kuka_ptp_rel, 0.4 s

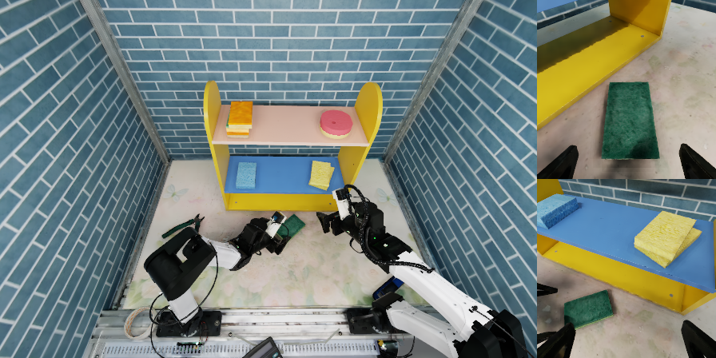R joints 24 57 35 -6 0 0, 310 -166 200, 81 35 -47, 40 -92 0, 93. L joints -43 99 32 37 4 2, 300 5 69, 59 -64 -49, -74 -67 0, 90. Camera -118 59 894, 63 -1 -77, -1 -100 0

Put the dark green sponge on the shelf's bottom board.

R: GRIP(93.2)
L: PTP_REL {A1 -0.65, A2 11.44, A3 2.66, A4 10.33, A5 -0.88, A6 -0.55}
L: GRIP(90.2)
